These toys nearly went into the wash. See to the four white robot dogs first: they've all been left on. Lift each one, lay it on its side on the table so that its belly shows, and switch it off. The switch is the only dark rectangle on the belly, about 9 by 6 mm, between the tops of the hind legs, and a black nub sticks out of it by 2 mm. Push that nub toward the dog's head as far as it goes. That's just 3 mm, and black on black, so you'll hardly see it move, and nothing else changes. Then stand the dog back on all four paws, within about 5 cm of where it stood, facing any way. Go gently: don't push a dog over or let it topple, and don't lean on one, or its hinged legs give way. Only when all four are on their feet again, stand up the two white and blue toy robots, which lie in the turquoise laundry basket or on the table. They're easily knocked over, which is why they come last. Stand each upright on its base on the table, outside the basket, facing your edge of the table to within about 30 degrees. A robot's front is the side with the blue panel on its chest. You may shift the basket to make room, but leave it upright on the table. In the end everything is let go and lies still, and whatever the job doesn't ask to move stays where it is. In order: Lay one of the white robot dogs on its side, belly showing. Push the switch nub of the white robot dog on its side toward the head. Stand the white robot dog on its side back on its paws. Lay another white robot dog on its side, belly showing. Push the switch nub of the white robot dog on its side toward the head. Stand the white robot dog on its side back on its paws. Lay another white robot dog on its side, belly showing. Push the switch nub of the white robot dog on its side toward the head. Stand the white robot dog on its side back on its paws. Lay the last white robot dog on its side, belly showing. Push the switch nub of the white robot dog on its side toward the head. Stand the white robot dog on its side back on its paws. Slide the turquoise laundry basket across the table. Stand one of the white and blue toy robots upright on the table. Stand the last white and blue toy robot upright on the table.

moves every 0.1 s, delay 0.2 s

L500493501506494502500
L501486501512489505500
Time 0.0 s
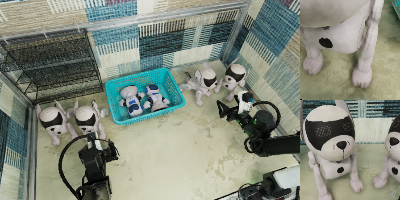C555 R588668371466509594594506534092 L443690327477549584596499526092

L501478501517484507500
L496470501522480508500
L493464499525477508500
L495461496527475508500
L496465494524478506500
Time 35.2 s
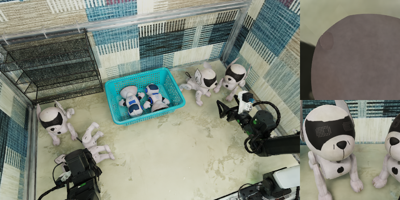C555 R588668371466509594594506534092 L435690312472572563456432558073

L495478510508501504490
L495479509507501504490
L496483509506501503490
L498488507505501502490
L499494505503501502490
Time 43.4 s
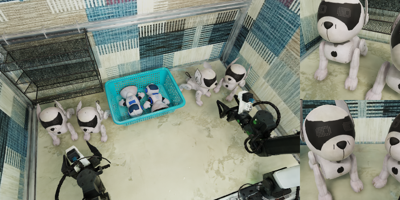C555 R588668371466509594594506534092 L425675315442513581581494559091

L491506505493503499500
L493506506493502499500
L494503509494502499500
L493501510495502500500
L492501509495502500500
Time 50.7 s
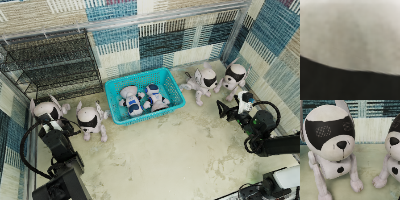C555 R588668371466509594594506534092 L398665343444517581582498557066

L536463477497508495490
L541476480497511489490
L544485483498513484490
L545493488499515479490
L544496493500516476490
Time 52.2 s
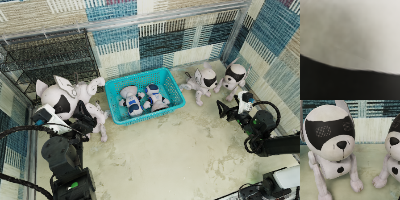C555 R588668371466509594594506534092 L440619330480502598586453519065

L539541506494515484490
L541542507494515485490
L530531506495511489490
L530528504496511490490
L531528502497512490490
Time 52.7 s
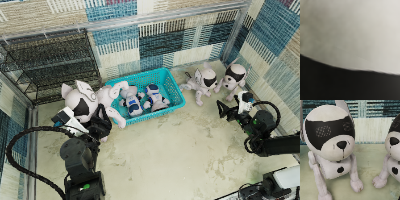C555 R588668371466509594594506534092 L456627331498506600579439506065

L537536502495514489490
L530533502495512491490
L530533501494512490490
L531534501494513488490
L534538501492514488490
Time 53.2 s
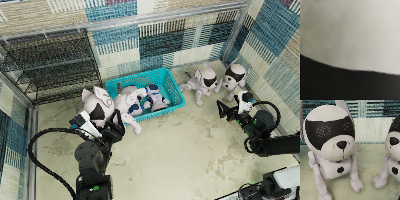C555 R588668371466509594594506534092 L468634331512508599572431497065

L539543500489516486490
L540545499488516485490
L535541498488514486490
L536541497487514486490
L537540495486514486490
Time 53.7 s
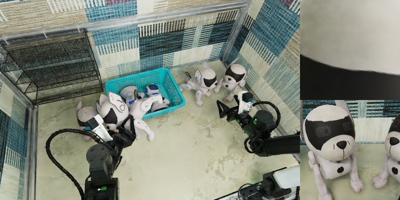C555 R588668371466509594594506534092 L480642329528510595560421490065

L535538495487513487490
L536541492485513488490
L537542490484512488490
L538541489484512488490
L540543486483512489490
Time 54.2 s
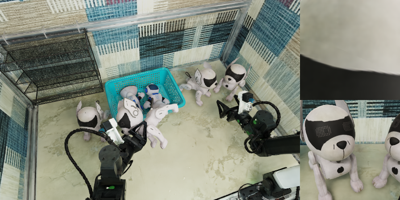C555 R588668371466509594594506534092 L493650327543514589546412491065

L539544484482512490490
L539544482482512490490
L528538486485509493490
L527539484485508492490
L529540482484509492490
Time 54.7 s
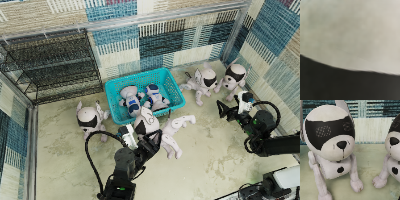C555 R588668371466509594594506534092 L508658322558519580533406498065

L534543479483510491490
L534548478480511490490
L532549478479510488490
L525543482481508490490
L519540484484507492490
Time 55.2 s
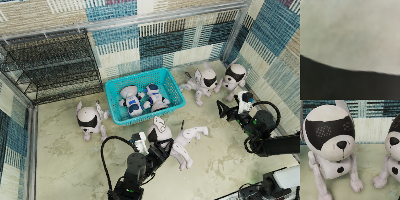C555 R588668371466509594594506534092 L520668316568523570523403509065

L513536487487506494490
L511536488489505496490
L508532487490505498490
L506529487492505500490
L503528488493504500490
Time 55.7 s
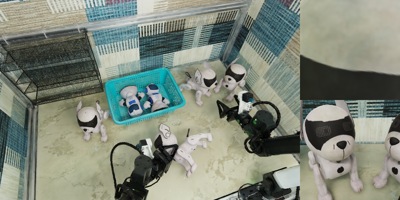C555 R588668371466509594594506534092 L525678313573525564514403522065

L503530488493504501490
L502533487492504502490
L502532487492504502490
L502530487492504502490
L502530487492504502490
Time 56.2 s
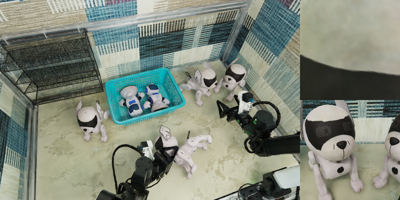C555 R588668371466509594594506534092 L526681313574525563513403523065

L502529486492504502490
L501527486492504502490
L501525486492504502490
L501524486492504502490
L501524486492504502490
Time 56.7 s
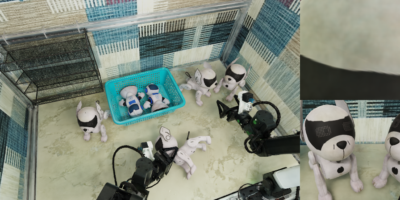C555 R588668371466509594594506534092 L526684313574525563513403523065

L501525486491504502490
L501522487492503502490
L501514492495502502490
L501507496497501501490
L501504498
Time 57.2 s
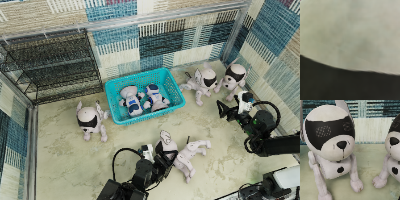C555 R588668371466509594594506534092 L526688311575528560515405527065

L500504498
L500504499
L500504499
L500503499
L500503499
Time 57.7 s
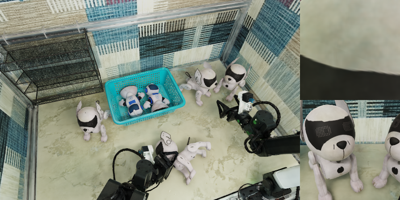C555 R588668371466509594594506534092 L527689310575529559515405528065

L500503500
L499503500
L499503500
L499503500
L500503500
L500503500
L500503500
L499503500
L499502499499500501514
L499502499499500501508
L499502499499500501519
L499502499499500501510
L493502493500499502506
L487501488500497503500
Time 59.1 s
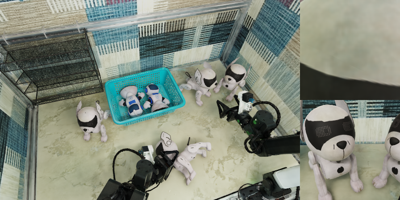C555 R588668371466509594594506534092 L527689310575529559515405528081

L477499477499497503500
L470496471498498503500
L474498478498499502500
L479505481495500505500
L483515480492501509500
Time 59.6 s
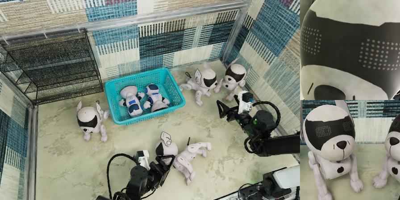C555 R588668371466509594594506534092 L521686304574529561516405526084

L487515480492502513500
L492513481492504516500
L497514483491505520500
L498510486491506522500
L500505487492507525500
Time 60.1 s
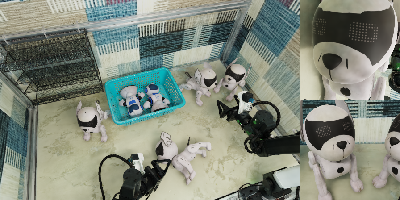C555 R588668371466509594594506534092 L516684299572537559526407526084

L499504487491507527500
L501502487491508529500
L501501489491509530500
L501500491491509531500
L500503493491509532500
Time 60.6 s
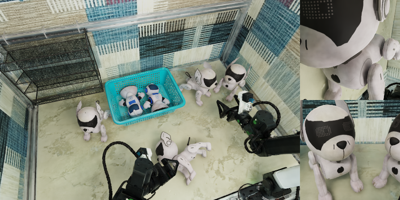C555 R588668371466509594594506534092 L521679297567556549552418523084

L497505494490509532500
L495505495491509532500
L494504496491509532500
L494503496491510532500
L493503497491510532500
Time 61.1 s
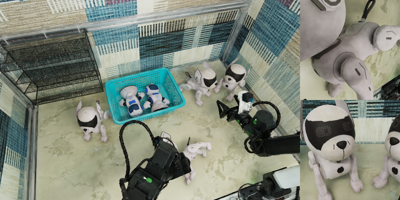C555 R588668371466509594594506534092 L528673298553577535578439516084

L492503497492510533500
L492504497492510533500
L491503497491511533500
L491503499491510532500
L490502499492509530500
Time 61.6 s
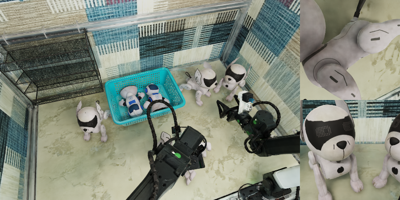C555 R588668371466509594594506534092 L534671301531592524594467505084

L487503496493507526500
L485503494494506523500
L484503494495504521500
L486503496495504519500
L487503496496503518500
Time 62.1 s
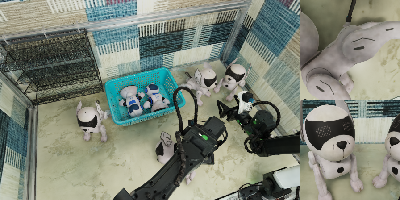C555 R588668371466509594594506534092 L538670304511598517599489494084

L487503497496503517500
L487503496496503517500
L486502496496502515500
L483503495496501513500
L481503494497500512500
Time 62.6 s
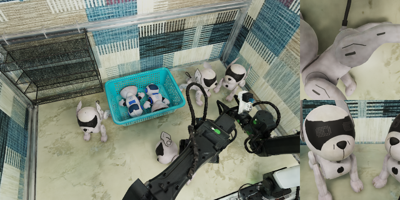C555 R588668371466509594594506534092 L541670305502599515599500488084

L481502494496523514500
L483502495496546517500
L484502495495565519500
L484503496495574520500
L485503495494579520500
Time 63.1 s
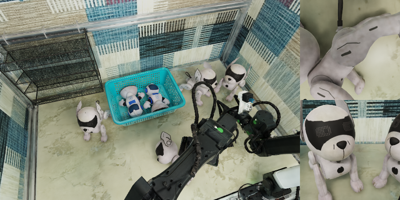C555 R588668371466509594594506534092 L540670305499599514593506464084

L485503495494581521500
L485503495494582521500
L486503496494583521500
L486503496494583520500
L486503495493584520500
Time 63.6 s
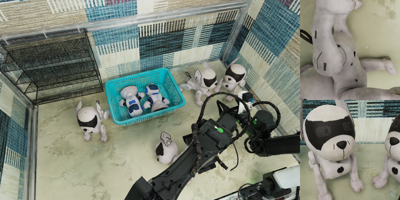C555 R588668371466509594594506534092 L539670306498599514523514404084

L487502495493584520500
L487502495493584520500
L487502495494560517500
L487503494495537513500
L487503494496518510500
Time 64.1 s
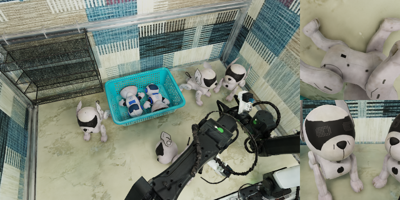C555 R588668371466509594594506534092 L539669307497599515430509429084

L487503494496509509500
L487503494497504508500
L487503494497502507500
L488503494497500506500
L490503494497499505500
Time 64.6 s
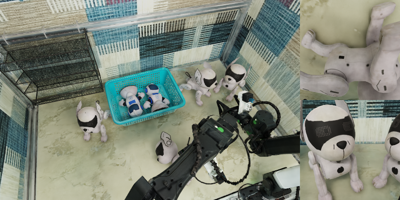C555 R588668371466509594594506534092 L539669308496599515415505448084

L493503496498499504500
L496502498
L498501499
hold
hold
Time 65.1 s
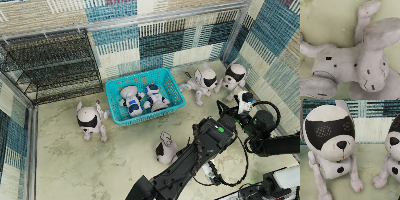C555 R588668371466509594594506534092 L536670307491599513414499449084

hold
L503514498501499498508
L505528496502499497508
L506530495503500497500
L509522497504499495500
L512512502506499493500
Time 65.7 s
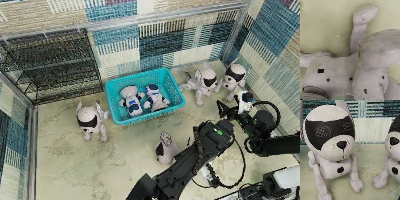C555 R588668371466509594594506534092 L535677305488599510414495448091

L510510502506498493500
L507508500505498494500
L507502501504499495500
L506499501504499495500
L505498501504499495500
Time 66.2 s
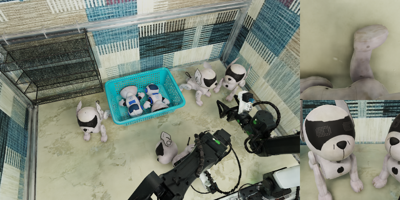C555 R588668371466509594594506534092 L536688303488599511415496448091

L503501499503500496500
L503501499502500497500
L504500499503500497500
L504500499502500497500
L502500499502500497500
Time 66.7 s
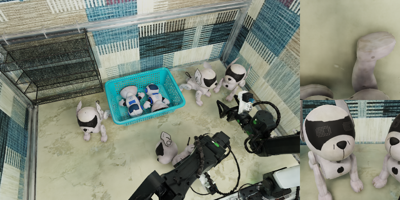C555 R588668371466509594594506534092 L537690303489599512415497447091

L502497500502500497500
L501496500502500497500
L501495500502500497500
L501495500
L501494500
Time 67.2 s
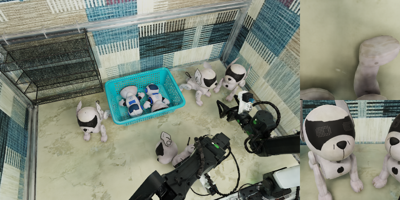C555 R588668371466509594594506534092 L537692303490599512415498447091

L502493500
L502493500
L501496500
hold
L500502499
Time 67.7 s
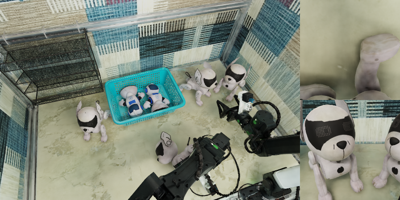C555 R588668371466509594594506534092 L538690303492599514415501447091

L500502499
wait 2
L498501502
L497501505
L495501507
L495501508500502501500
L493501510500504501500
L492501510500506501500
L491501510500509501500
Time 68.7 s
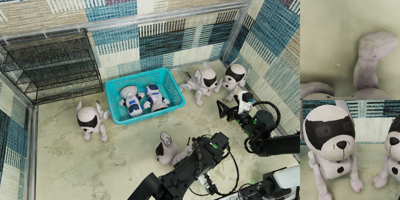C555 R588668371466509594594506534092 L537690303492599514415500448091

L489501509500510501500
L491501508500508500500
L492499508501508500500
L492497507501508500500
L492497506501507500500
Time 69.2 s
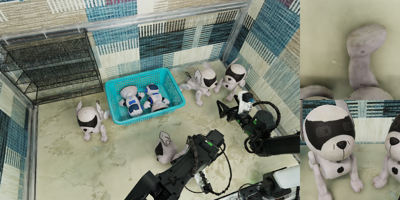C555 R588668371466509594594506534092 L535691305493599514411500455091

L492497506501506500500
L494498506501504500491
L494498505501503500491
L495498505501502500484
L495498505501501500486
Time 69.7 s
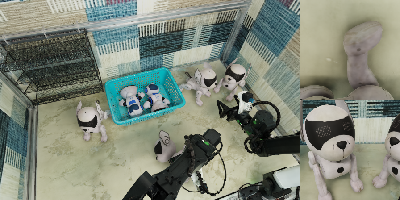C555 R588668371466509594594506534092 L533691306494599514408500461090

L496498506501501500482
L496498506501501500483
L496498506501500500483
L496498505
L497498505
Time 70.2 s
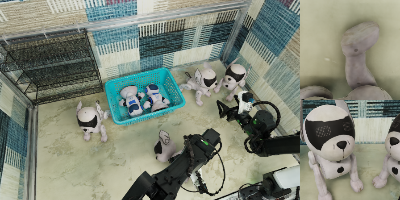C555 R588668371466509594594506534092 L533691306494599514408500462087

L498498503
L499498502
L500498502
L500498501
L500498501
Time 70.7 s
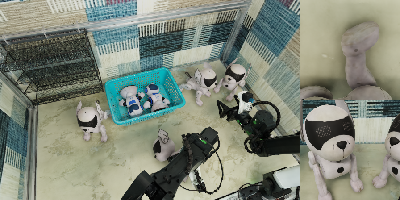C555 R588668371466509594594506534092 L532691307494599514408500462087

L500498502
L500498501
L500498501
L500498501
L500498501
L500498501
L501498501501500500514
L501498500501500500505
L504495495501496500500
L508494489499492500500
L506487489496492502500
L504478491495494502500
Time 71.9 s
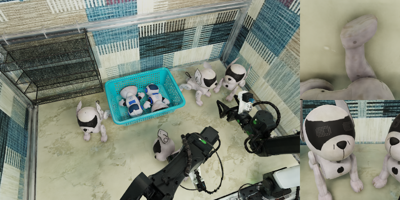C555 R588668371466509594594506534092 L532689308494598517408501461091

L501468496495496501500
L497466497495497502500
L496468497494497502500
L497471498494498502500
L495487496493498502500
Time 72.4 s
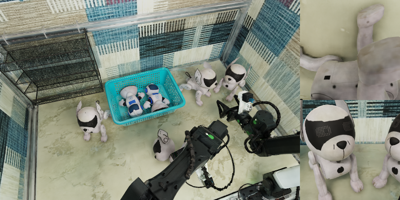C555 R588668371466509594594506534092 L534675309495598520410504457091

L495502493492498503500
L496514491491499504500
L500514492492499503500
L502514494493499502500
L502514495494499502500
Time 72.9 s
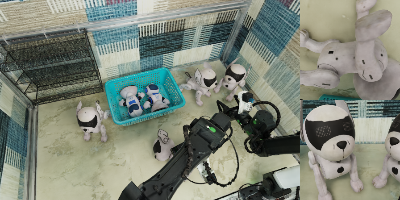C555 R588668371466509594594506534092 L533666309495598520410504456091

L503513497495499501500
L503510498496499501500
L503505498
L502501498
L501499499
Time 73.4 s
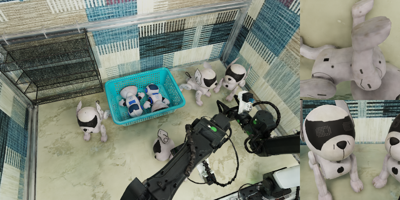C555 R588668371466509594594506534092 L533670309492598516411500455091

hold
hold
hold
L500499500502477496500
L500499500503454492500
L500499500505435489500
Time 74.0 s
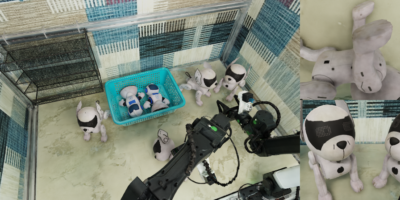C555 R588668371466509594594506534092 L533670308492599515412500453091

L500499500505426488500
L500499500506421487500
L500499500506418487500
L500499501506417487500
L500499501506416487500
